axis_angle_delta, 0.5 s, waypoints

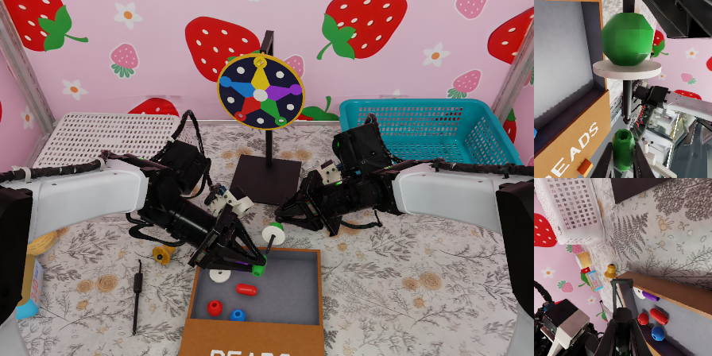R 354 -27 121, 17 79 -59, -29 -53 -80, 14. L 241 24 143, -29 -84 -46, 2 -49 87, 18. Camera -119 0 714, 69 1 -73, 1 -100 0

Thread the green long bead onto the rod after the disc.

right position: -0.2 0.3 0.0; rotation: -0.04 0.99 -0.16 0.8; gripper: 0.0
left position: 0.0 0.1 -0.1; rotation: 0.56 0.51 0.65 0.8; gripper: 1.1
